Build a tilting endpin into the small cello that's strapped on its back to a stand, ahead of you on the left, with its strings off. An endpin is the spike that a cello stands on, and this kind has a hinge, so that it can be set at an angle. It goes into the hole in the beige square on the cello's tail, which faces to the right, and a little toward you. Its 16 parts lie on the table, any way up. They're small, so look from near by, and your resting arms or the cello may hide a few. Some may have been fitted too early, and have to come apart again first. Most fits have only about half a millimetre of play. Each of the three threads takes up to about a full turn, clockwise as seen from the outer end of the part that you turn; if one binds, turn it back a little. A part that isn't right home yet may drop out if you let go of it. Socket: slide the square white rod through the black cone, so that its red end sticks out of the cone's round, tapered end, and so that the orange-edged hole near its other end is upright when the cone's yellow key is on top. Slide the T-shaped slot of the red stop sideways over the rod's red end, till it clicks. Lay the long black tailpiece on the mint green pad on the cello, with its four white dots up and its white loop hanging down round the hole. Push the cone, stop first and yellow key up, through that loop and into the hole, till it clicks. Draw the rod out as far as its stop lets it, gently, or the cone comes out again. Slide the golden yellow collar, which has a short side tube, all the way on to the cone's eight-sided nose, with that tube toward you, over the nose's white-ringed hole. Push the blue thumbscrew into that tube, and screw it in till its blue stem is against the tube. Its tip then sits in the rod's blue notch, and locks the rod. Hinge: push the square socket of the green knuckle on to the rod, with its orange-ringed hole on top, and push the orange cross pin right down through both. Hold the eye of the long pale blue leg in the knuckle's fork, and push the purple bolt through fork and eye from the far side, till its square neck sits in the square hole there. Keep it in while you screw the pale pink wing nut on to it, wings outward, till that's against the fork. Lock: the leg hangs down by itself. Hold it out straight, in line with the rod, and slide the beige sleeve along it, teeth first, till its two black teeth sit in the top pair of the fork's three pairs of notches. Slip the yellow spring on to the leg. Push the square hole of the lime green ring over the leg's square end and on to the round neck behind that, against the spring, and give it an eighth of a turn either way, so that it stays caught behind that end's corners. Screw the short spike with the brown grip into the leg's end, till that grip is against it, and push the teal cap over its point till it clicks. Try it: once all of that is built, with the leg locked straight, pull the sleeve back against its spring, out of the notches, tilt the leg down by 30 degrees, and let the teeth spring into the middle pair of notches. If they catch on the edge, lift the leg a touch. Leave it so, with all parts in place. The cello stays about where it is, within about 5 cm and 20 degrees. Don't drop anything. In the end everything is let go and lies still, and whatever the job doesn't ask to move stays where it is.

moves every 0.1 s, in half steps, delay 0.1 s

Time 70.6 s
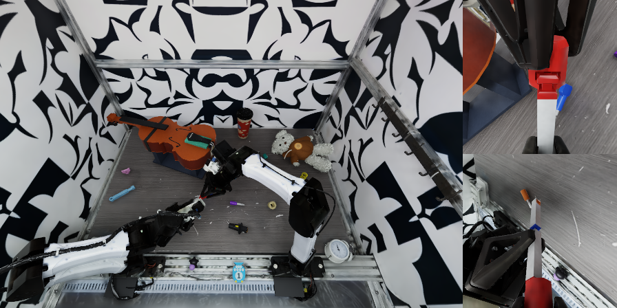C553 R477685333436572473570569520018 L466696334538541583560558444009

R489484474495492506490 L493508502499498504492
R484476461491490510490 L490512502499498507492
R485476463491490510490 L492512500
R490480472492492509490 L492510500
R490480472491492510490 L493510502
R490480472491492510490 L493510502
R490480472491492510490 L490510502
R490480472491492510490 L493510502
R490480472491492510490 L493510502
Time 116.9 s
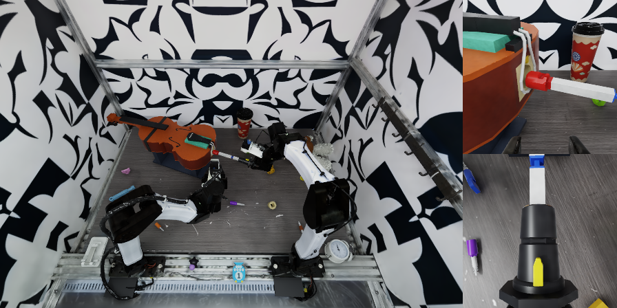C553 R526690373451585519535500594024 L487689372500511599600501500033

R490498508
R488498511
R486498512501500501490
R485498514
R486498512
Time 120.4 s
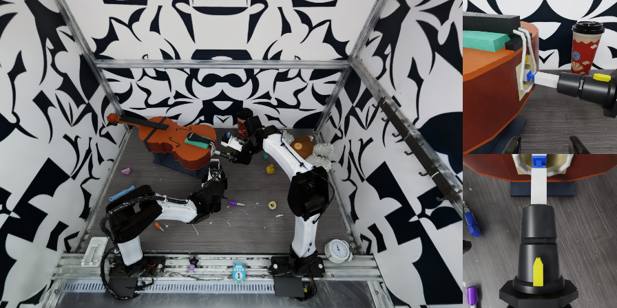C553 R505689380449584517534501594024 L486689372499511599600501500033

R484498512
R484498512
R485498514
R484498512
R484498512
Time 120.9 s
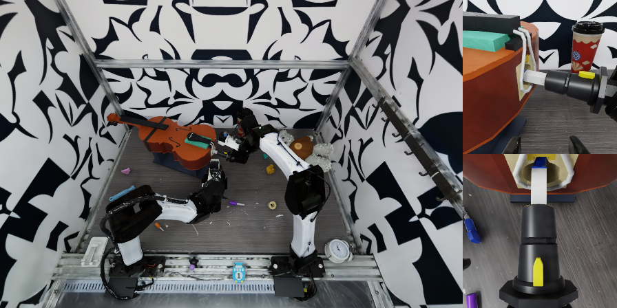C553 R502689381449584517534501594024 L486689372499511599600501500033

R485498514
R482498514
R479498514
R478500515
R478500515
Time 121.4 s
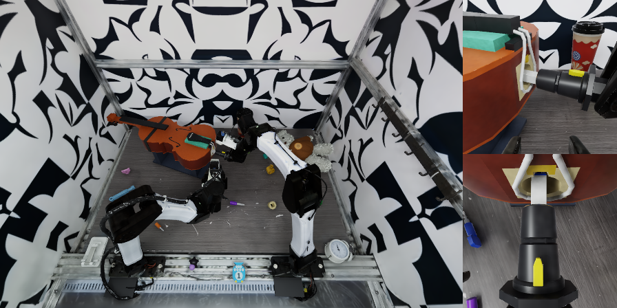C553 R500689382450585517535502594024 L486689372499511599600501500033

R477498517506500500490
R478498515507500501490
R478498515507500501490
R478498515507500501490
R475498518507500501490
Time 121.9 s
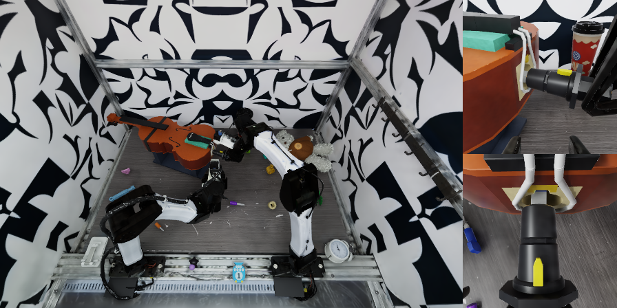C553 R498689383450585517535502594024 L486689372499511599600501500033

R475498518507500501490
R475496518507500501490
R477496517507500501490
R477496517506500500490
R475498518
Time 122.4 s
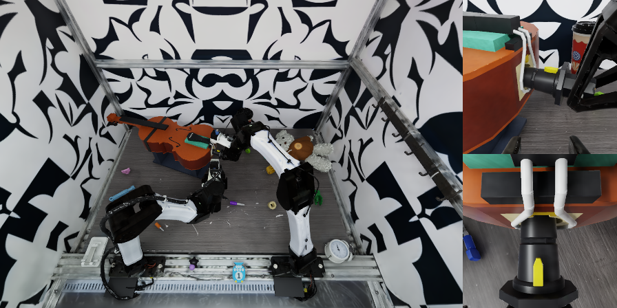C553 R494690384450585517535502594024 L486689372499511599600501500033

R477498517507500501490
R478498515507500501490
R475498515507500501490
R474496517507500501490
R474498517507500501490
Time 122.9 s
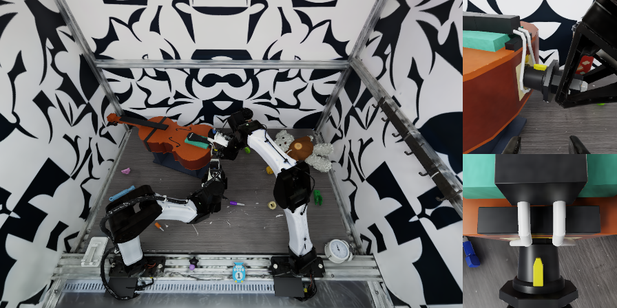C553 R491689386450585517535502594024 L486689372499511599600501500033

R474498514
R474498514506498503490
R470498516506498503490
R465500517507498504490
R461500519507498504490
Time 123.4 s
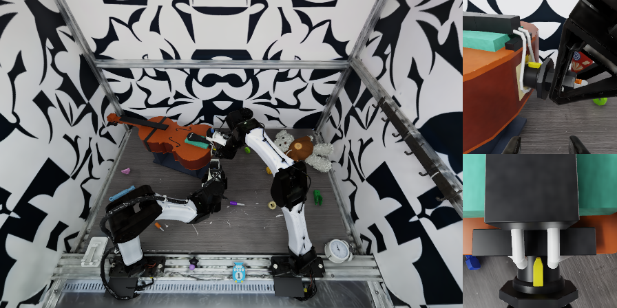C553 R490689386452586516536503593024 L486689372499511599600501500033

R460498520510496507490
R459492519513496509490
R459490519515494511490
R454488521516494512490
R450484522518494513490
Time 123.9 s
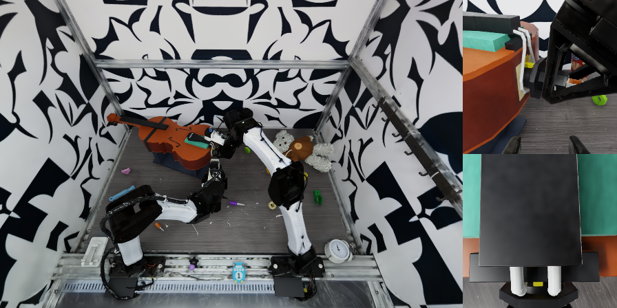C553 R489689387452586516536503593024 L486689372499511599600501500033

R446482524518492516490
R442478526519492517490
R443480524519490517490
R446480524519492517490
R447480523519492517490
R447480523519492517490
R447480523519492517490
R447480523519492517490
R447480523519492517490
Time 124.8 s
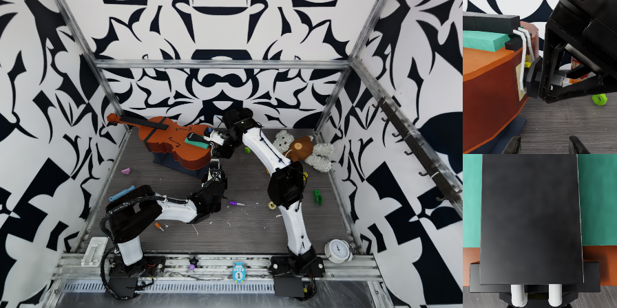C553 R488689387451586516536503593024 L486689372499511599600501500033

R452480521518492516490
R454480521518492516490
R459480519516492515490
R459480519516492515490
R482490511507496507518
R506500503500502500518
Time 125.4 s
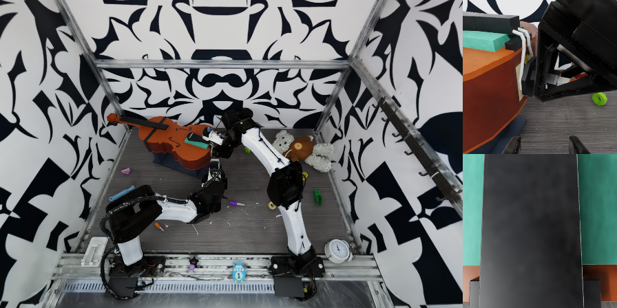C553 R486689388451585517536502593024 L486689372499511599600501500033

R506500503500502500516
R513504506
R530482500
R546460493
R554442497503504506500
R564424504506508514500
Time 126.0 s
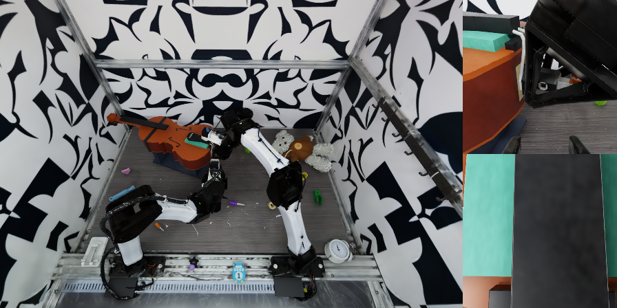C553 R485689386449585515534503594040 L486689372499511599600501500033

R565416515513512525500
R559424524516514536500
R551438527519514541500
R543446530521512546500
R541446526524512548500
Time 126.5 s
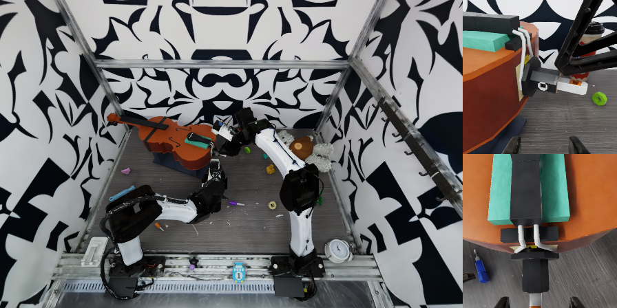C553 R492680387435573521537507592040 L487689372499511599600501500033

R544438520528510550500
R550436507532506551500
R552436499535504551500
R556462486535502548500
R555486477536500543500
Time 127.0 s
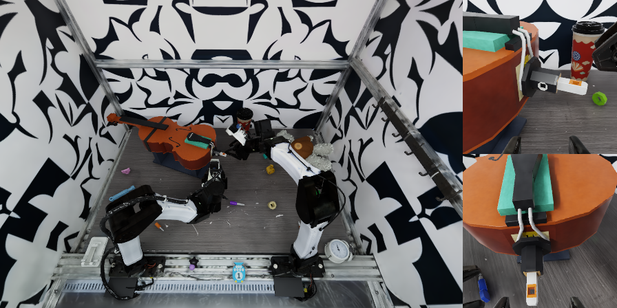C553 R499678385417549529538510592040 L487689372499511599600501500033

R544490484530500532500
R522498496528502523500
R506496508526504516500
R503508506522506512500
R503518506515506508500
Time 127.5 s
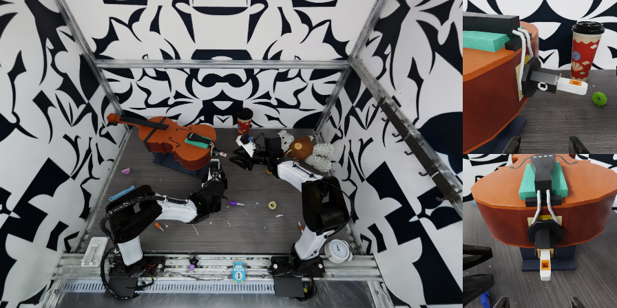C553 R502682380409530530533506594040 L487689372499511599600501500033

R505518510510508504500
R502516518506508500500
R500516521501510499500
R498518523500510497500
R501516525500512497500
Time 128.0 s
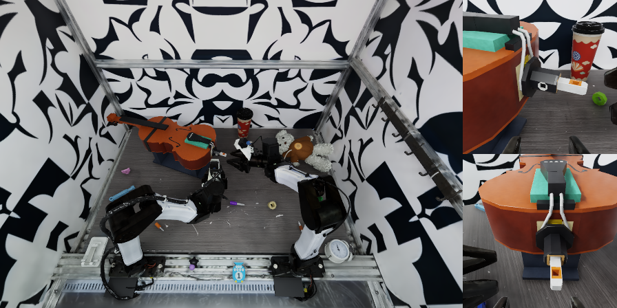C553 R499684379408525529530502595040 L487689372499511599600501500033

R503512530500514497500
R505508534501516496500
R506506535503516497500
R512504535503516497500
R516504533501518496500
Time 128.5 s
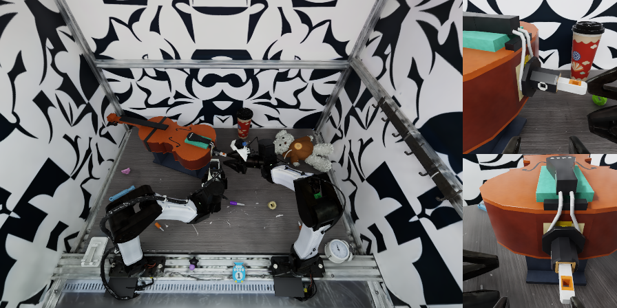C553 R496686379407524527529503596040 L487689372499511599600501500033

R516504533501516496500
R516504533504516496500
R517504532504516496500
R517504532504516496500
R516504530503514497500
R516504530503514497500
R514504526501514496500
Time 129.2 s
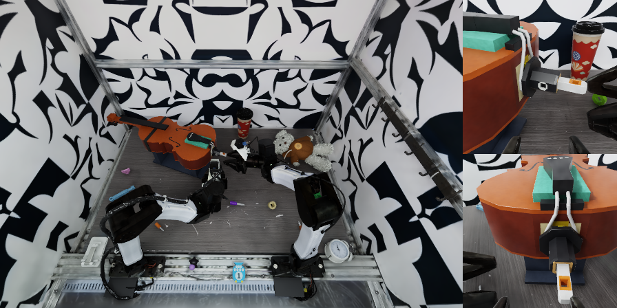C553 R496686380408525529531503595040 L487689372499511599600501500033

R511502515500510497500
R507500504
R504498498
R503498494
R503498494
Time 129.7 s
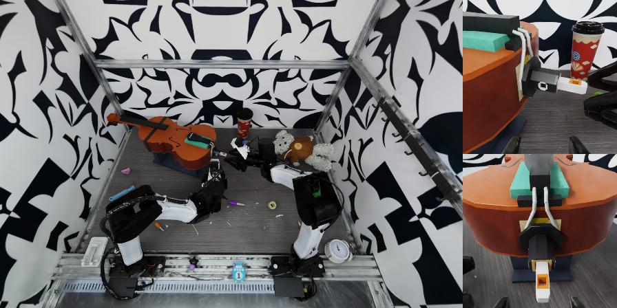C553 R497687383410526535536501593040 L487689372499511599600501500033

R503498494
R503498494
R501498493
R500498494
R498498493
R498498493
R500498494
R500498494
R500498494
R500502494
R500502497
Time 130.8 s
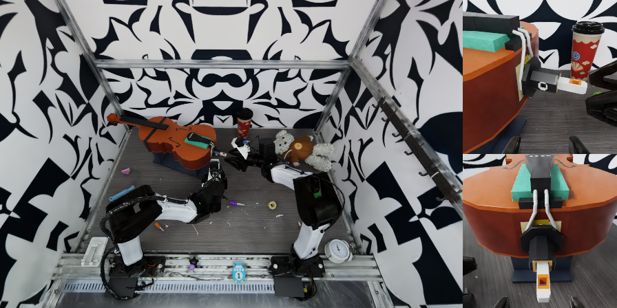C553 R497686383410526534536501593040 L487689372499511599600501500033

hold
hold
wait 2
R495502506497498500500
R489504512493496502500
R482506514493496502500
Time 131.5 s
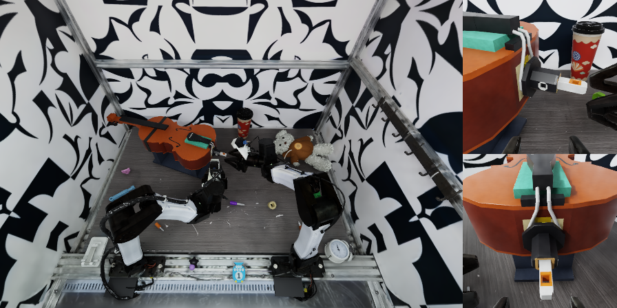C553 R497686382410526534535503593040 L487689372499511599600501500033

R480506517
R481516515
R479522514
R474520514
R472518516
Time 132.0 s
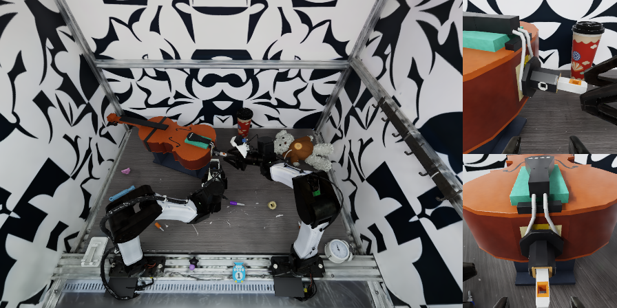C553 R496686384409526532534505594040 L487689372499511599600501500033

R478516515
R485514516
R491512516
R492510517
R492512517501502499460
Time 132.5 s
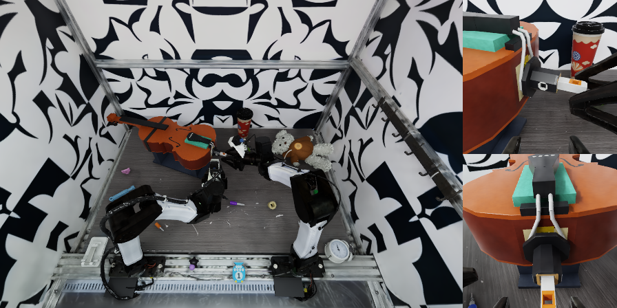C553 R494686383408526531533506594040 L487689372499511599600501500033

R492512517501504499460
R494510513501502499482
R490510505500500500491
R490510505500500500491
R490510505500500500491
R490510505
R490510505
R490510505
R490510505
R490510505
R490510505
R490510505
R490510505
R496510504501502499491
R503510506503502497491
R510510504504504496491
R516510503504504496491
R516510503504504496491
R520510499504504496491
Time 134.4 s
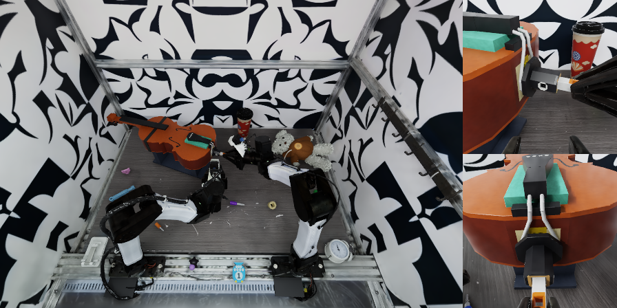C553 R494687385409526532534505594010 L487689372499511599600501500033

R524510497504504496491
R527510494501504496491
R531510493
R535510491
R535510491
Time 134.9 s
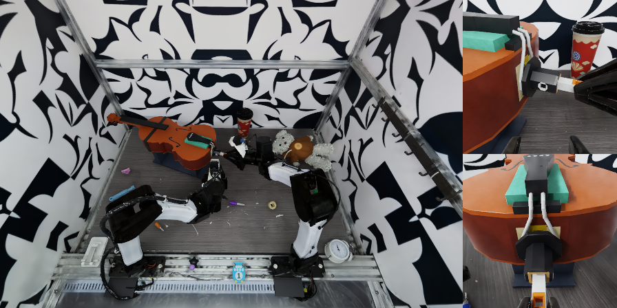C553 R495687385409526532534504594010 L487689372499511599600501500033

R536510490
R536510490
R535510491
R535510491
R535508491
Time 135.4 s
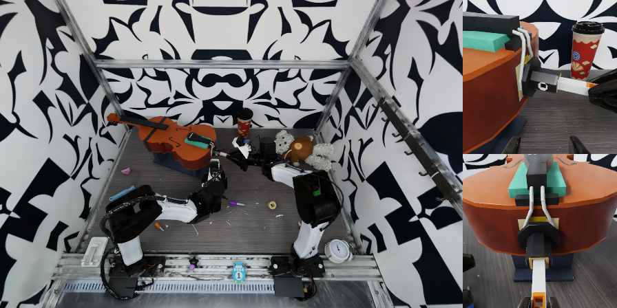C553 R498687383409525532534504594010 L487689372499511599600501500033

R536510490498504496491
R531508493
R525508493
R521508495
R521508495
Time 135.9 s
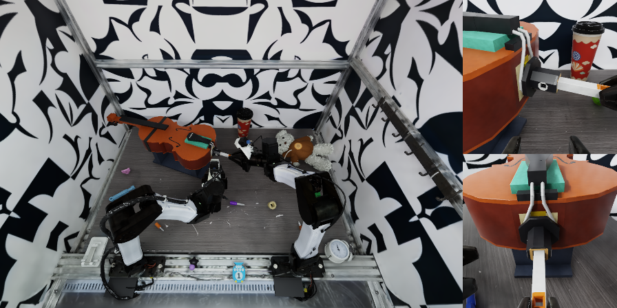C553 R500687383409525532534504594010 L487689372499511599600501500033

R521508495
R521508495
R517508496
R508508500
R506508500
R500500500500500500491
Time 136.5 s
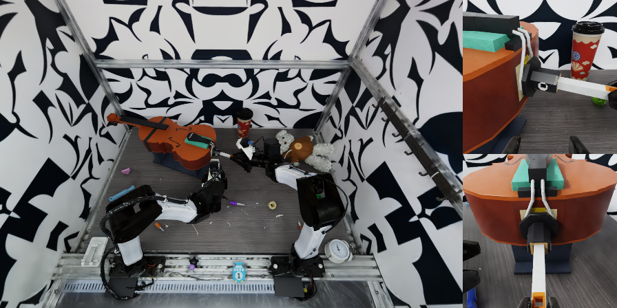C553 R502687382409526533535503594010 L487689372499511599600501500033

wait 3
R500500500500500500517
R497500500500500500517
R497500500500500500514
R493494499
R516484488
R544476481
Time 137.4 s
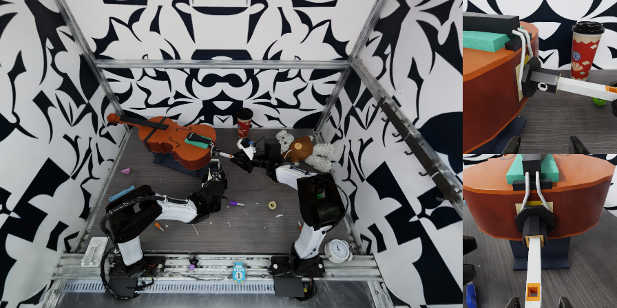C553 R503688382410528534536504593025 L487689372499511599600501500033

R570478479501504499500
R578482482498510496500
R556492480496506496500
R549514488488514492530
R549530496484522488530
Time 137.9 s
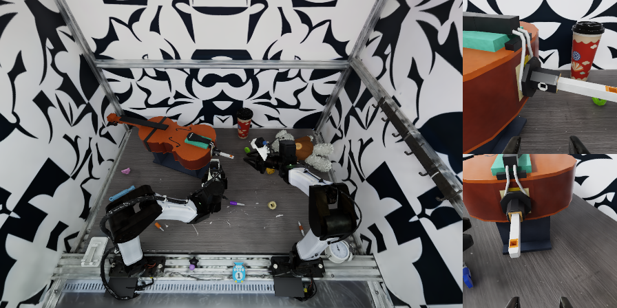C553 R519685381415531542545504589032 L487689372499511599600501500033

R557542503481532485516
R564544509481540483500
R567546512481542480500
R569546513481544480500
R571546510481546480500
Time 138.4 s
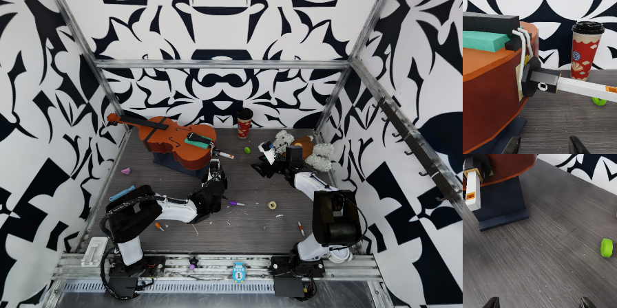C553 R531694381429545554564508577055 L487689372499511599600501500033

R574548508479548481500
R575548506479548481500
R578546506482548481500
R574546505483546480500
R567544504486542482500
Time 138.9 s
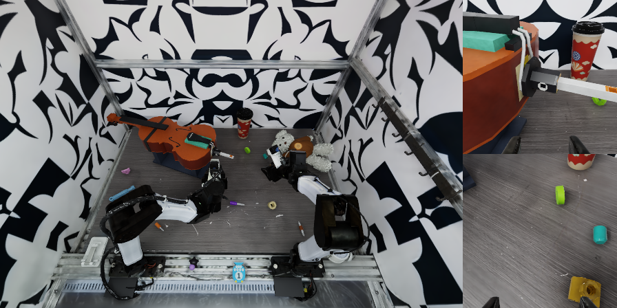C553 R546704381454562564584506555055 L487689372499511599600501500033

R555536504489536485500
R537532512494526489500
R521530516497518494500
R508528521499512499500
R503530521500508500500
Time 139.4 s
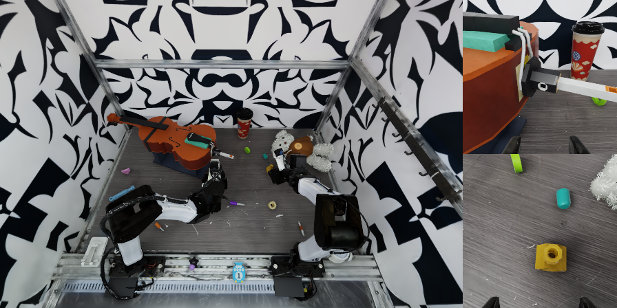C553 R555711381472570565592501539055 L487689372499511599600501500033

R498524523501506501500
R497518524503506500500
R494516524504506501500
R496516523504506501500
R493514523504504501500
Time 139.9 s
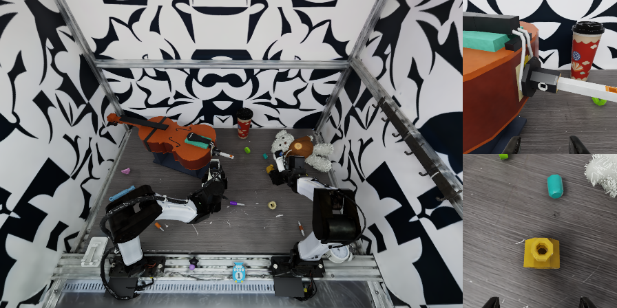C553 R557716382476572565594500535055 L487689372499511599600501500033

R491510519
R490506518
R488502516
R487500515
R487502515
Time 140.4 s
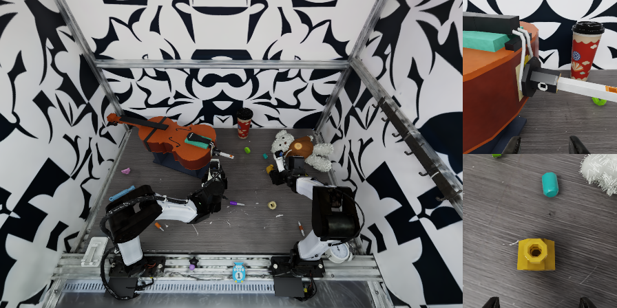C553 R557717383477572565594499534055 L487689372499511599600501500033

R487502515
R488502513
R491498510
R495494509
R497494506
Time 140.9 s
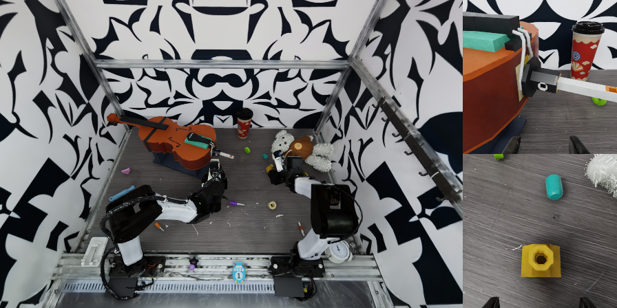C553 R556718384476572566594500534055 L487689372499511599600501500033

R500496503
hold
hold
R496512513
R494522522
R496524523
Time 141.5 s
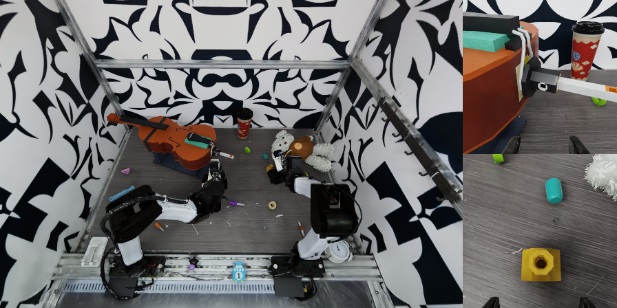C553 R555719385476571566594500534055 L487689372499511599600501500033

R496518523
R496510523506502500500
R494506524507502501500
R494506522
R498506520
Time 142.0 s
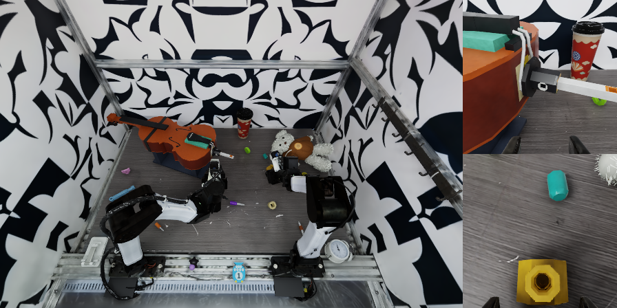C553 R554725388476572566594500534055 L487689372499511599600501500033

R498506520
R497506519
R497506516
R498502511
R498498509
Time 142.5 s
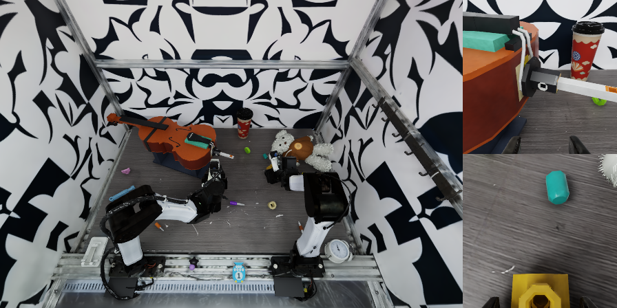C553 R554727390477571566594500533055 L487689372499511599600501500033

R499496507
R500496506
R500498506
R499498504
R500498503500500500460
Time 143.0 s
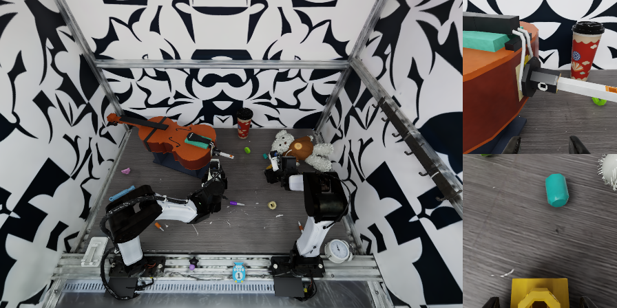C553 R554727391477571567594500533055 L487689372499511599600501500033

R499498501500500500460
R500500500500500500464
R500502500499500499465
R500500500500500500465
R500500500500500500465
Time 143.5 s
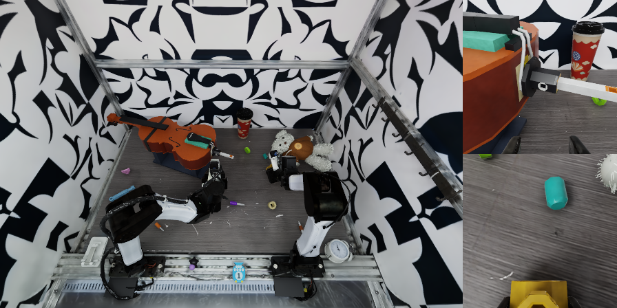C553 R554727391477570567594500533036 L487689372499511599600501500033

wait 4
R499470499 L506454505495508509500
R497436497501498499490 L515408511490514518500
R489426501508490491490 L516378515486522522500
R482420502519484485490 L511372518484524526500
R479440503520480481490 L502418513479524532500
R477458498523476475490 L502456513471528544500
